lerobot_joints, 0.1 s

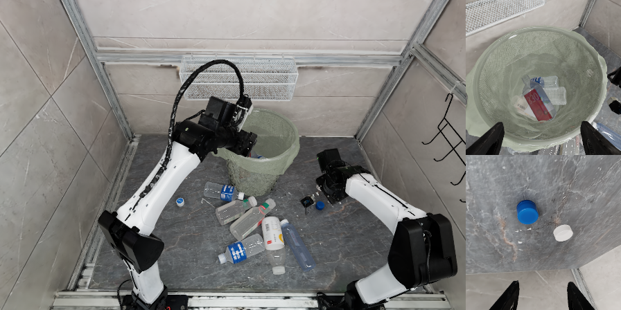R joints 12 91 66 -44 22 -109, 360 -297 119, 39 -30 -87, 85 48 21, 49. L joints -32 102 118 -55 3 1, 402 40 354, 62 -46 -63, -58 -81 2, 77. Camera -115 74 874, 65 -1 -76, 0 -100 1
{"right_j1.pos": 11.8, "right_j2.pos": 90.7, "right_j3.pos": 65.7, "right_j4.pos": -44.4, "right_j5.pos": 22.0, "right_j6.pos": -109.4, "right_grip.pos": 54, "left_j1.pos": -32.5, "left_j2.pos": 101.7, "left_j3.pos": 118.1, "left_j4.pos": -55.1, "left_j5.pos": 3.1, "left_j6.pos": 1.3, "left_grip.pos": 84}

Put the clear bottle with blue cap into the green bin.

{"right_j1.pos": 11.8, "right_j2.pos": 89.8, "right_j3.pos": 66.6, "right_j4.pos": -46.3, "right_j5.pos": 22.3, "right_j6.pos": -109.4, "right_grip.pos": 55, "left_j1.pos": -32.8, "left_j2.pos": 100.1, "left_j3.pos": 118.0, "left_j4.pos": -54.7, "left_j5.pos": 2.5, "left_j6.pos": 0.7, "left_grip.pos": 85}
